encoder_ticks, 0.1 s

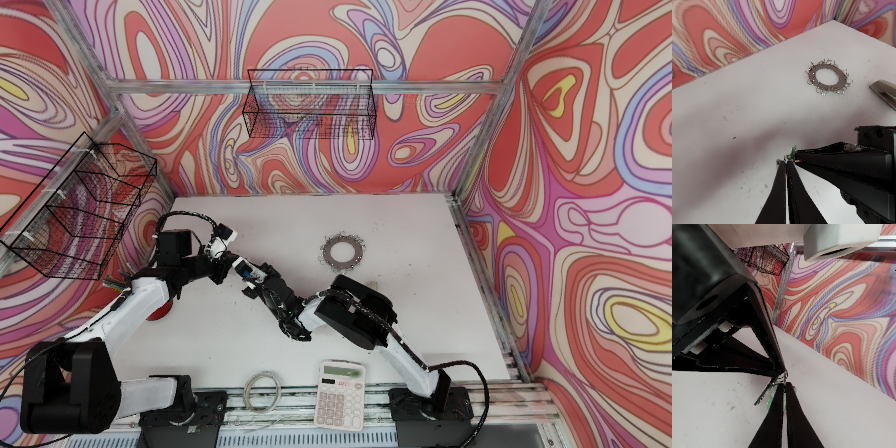R joints 61 132 69 64 20 -17, 342 183 133, 76 65 1, 62 -73 28, 2. L joints -1 75 45 -15 29 26, 347 211 152, 60 -51 -62, -64 -77 1, 1. Camera -121 -65 873, 63 -1 -77, -2 -100 0
2740,3549,2834,2781,2273,1856,2,2032,2900,2560,1879,2378,2345,1

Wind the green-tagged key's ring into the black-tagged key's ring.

2742,3547,2837,2778,2293,1875,0,2063,2877,2444,2113,2468,2283,0
